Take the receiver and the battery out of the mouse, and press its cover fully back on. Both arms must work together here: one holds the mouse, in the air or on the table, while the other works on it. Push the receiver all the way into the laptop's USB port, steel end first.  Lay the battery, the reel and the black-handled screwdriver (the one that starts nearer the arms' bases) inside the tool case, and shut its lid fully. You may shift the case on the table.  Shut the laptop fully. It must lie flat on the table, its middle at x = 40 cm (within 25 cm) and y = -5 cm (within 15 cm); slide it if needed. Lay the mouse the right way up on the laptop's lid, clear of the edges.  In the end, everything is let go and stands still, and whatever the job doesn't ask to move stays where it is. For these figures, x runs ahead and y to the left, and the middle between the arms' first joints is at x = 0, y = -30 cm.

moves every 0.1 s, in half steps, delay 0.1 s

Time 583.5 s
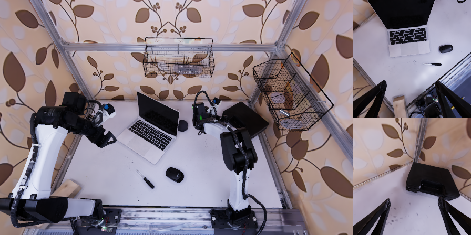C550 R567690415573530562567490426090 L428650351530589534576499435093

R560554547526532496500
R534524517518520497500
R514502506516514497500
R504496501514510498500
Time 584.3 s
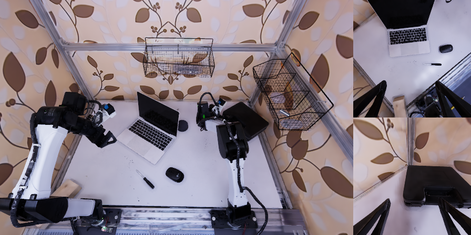C550 R575696421581523554557497418090 L428650351529589534576499435093

R499508498
R498506499
R496502499
hold
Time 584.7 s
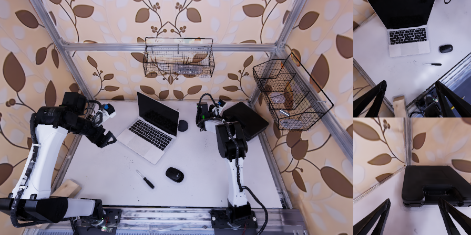C550 R575697420582522553554498416090 L428650351529589534576499435093

hold
hold
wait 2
R506506507505498494500
R515514514509498487500
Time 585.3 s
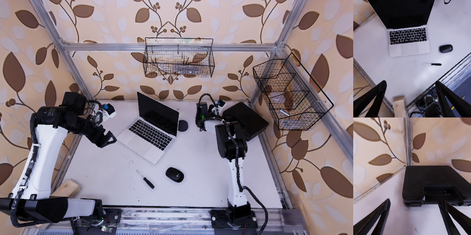C550 R575696421582521553555500416090 L428650351529589534576499435093

R523528520513500480500
R532540518512500476500
R530530510508500479500
R531514505506502486500
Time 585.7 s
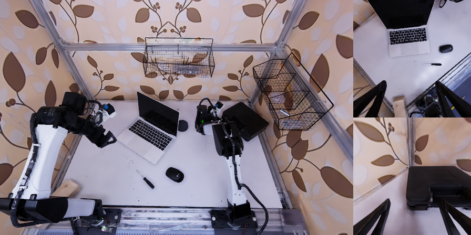C550 R576704424583511555556499417090 L428650351529589534576499435093

R525500505506502492500
R520500504505500494500
R518508503
R516510506
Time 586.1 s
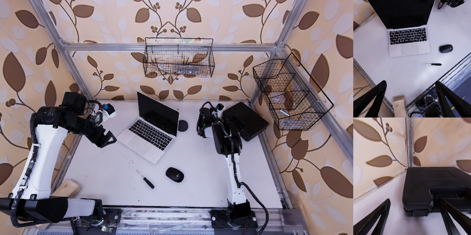C550 R579704424583507555555500416090 L428650351529589534576499435093

R517510509
R522510510
R517508509
R515508508
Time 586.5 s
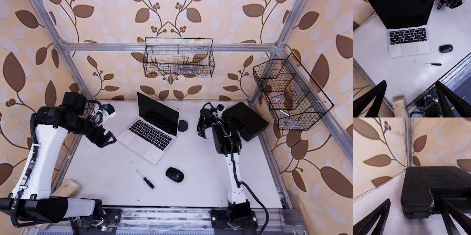C550 R581705425584507554554500416090 L428650351529589534576499435093

R513506509498498499500
R511506509
R509504508
R508506506
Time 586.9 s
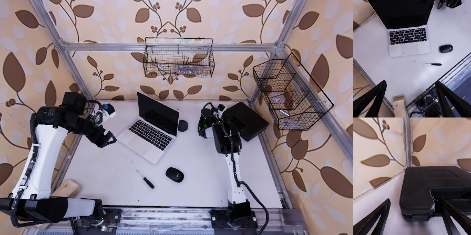C550 R581706425584506553553500415090 L428650351529589534576499435093

R507506504496496499500
R507506504496496499500
R507506504496496499500
R507506504
R503506503
R499504502
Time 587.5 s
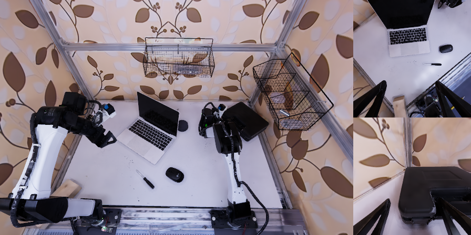C550 R582706426584507554554499416090 L428650351529589534576499435093

R498504501
R499504498
R499504498
R499504498
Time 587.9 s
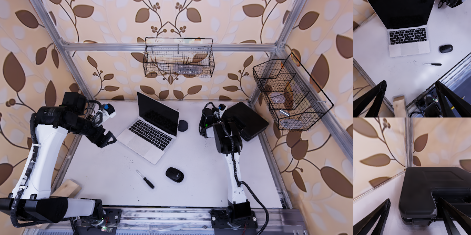C550 R582706426583507555555499416090 L428650351529589534576499435093

R501504498
R501502498
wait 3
R501502498500500500460
R499502498500500500460
R498500501500500500460
R499500502500498500460
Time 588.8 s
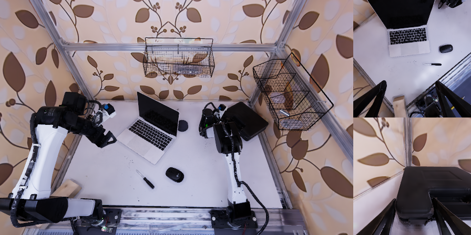C550 R583706426584507554554498416066 L428650351529589534576499435093

R499500502500498500460
R499500502500498500460
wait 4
R497482482493494511490
R492466467485488521490
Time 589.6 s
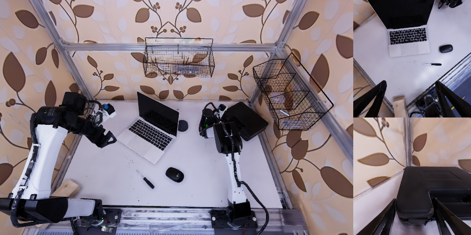C550 R583706425584507554554498416066 L428650351529589534576499435093

R487456443481482527490
R481452430479478527490
R479454421482478522490
R477458417482478518490
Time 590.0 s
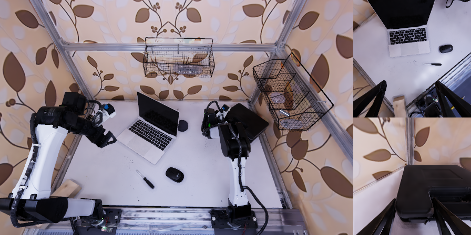C550 R581702416574524563565499424066 L428650351529589534576499435093

R475460416486476515490
R473460416485476513490
R473458416486474510490
R473458416486474508490
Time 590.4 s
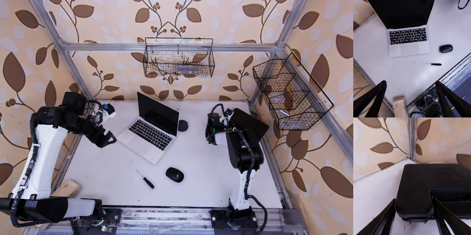C550 R578699403563535570574500433066 L428650351529589534576499435093

R473458416488474508490
R473458416488474508490
R474458418487474506490
R476458418489472505490
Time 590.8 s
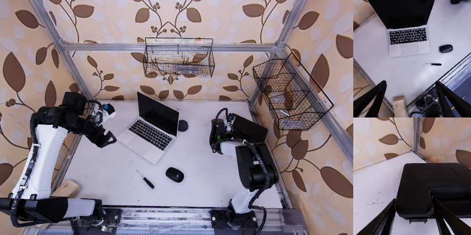C550 R574696389549545575583500445066 L428650351529589534576499435093

R477458417489472505490
R477458415488472503490
R477458417488472503490
R480458418488472503490
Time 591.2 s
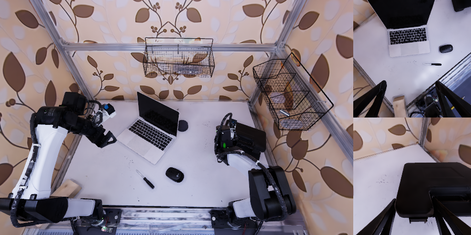C550 R569693376535553577591500459066 L428650351529589534576499435093

R482456418487472504490
R482454418487470504490
R482454418482470503490
R482452420482470503490
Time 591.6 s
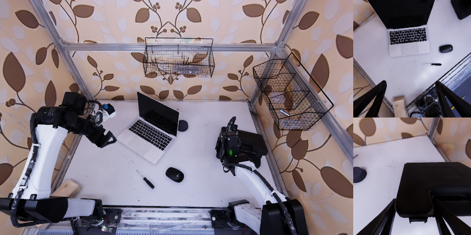C550 R565690363519563576597500475066 L428650351529589534576499435093

R486448438476474503490
R486442452468474505490
R492440486462482505490
R497442509459486504490
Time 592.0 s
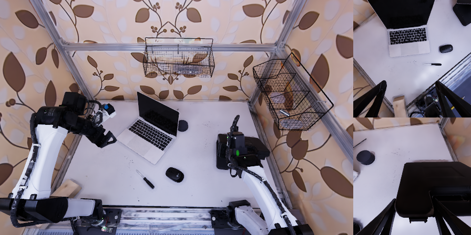C550 R563685355508575565599501487066 L428650351529589534576499435093

R500446529457492504490
R502450535457494504490
R501456539456494505490
R502462541456496505490
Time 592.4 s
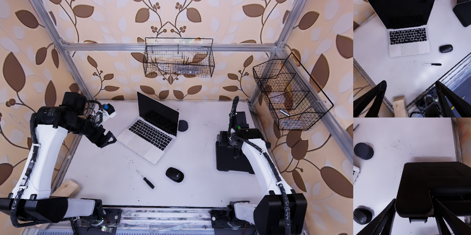C550 R563680363505589544599500488066 L428650351529589534576499435093

R503470537457496504490
R504476526461496503490
R502480514466496504490
R502486499476496503490
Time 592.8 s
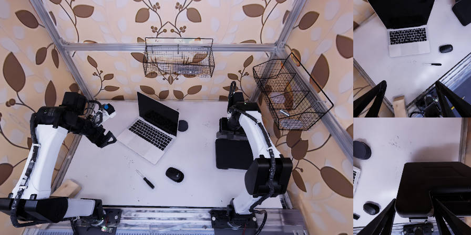C550 R564677373503597526599500488066 L428650351529589534576499435093

R501490496480496502490
R501492496480496502490
R501492498478496502490
R501494498478496502490
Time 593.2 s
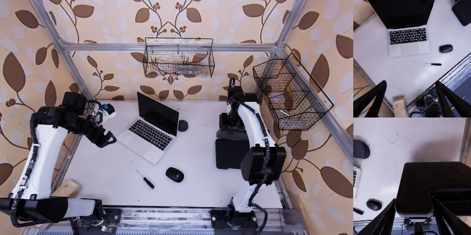C550 R564677375502598518599500488066 L428650351529589534576499435093

R501496496480496502490
R501496496480496502490
R500498494482496501490
R499498490484496503490
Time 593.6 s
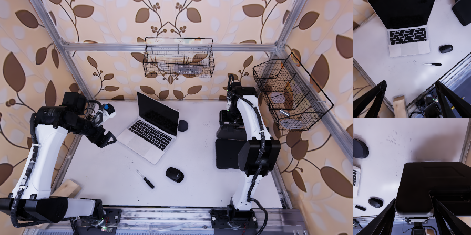C550 R565676378501599512599500488066 L428650351529589534576499435093

R499498484488496501490
R499500484490496501490
R499500484492496500490
R499500484492496500490
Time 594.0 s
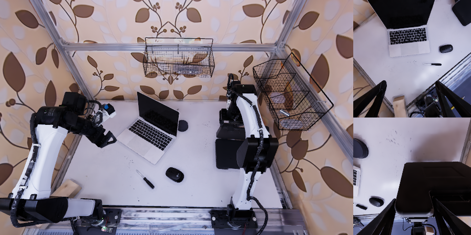C550 R565676378501599510599500488066 L428650351529589534576499435093

R499500484492496500490
R499500484492498500490
R500500485494498500490
R500500485
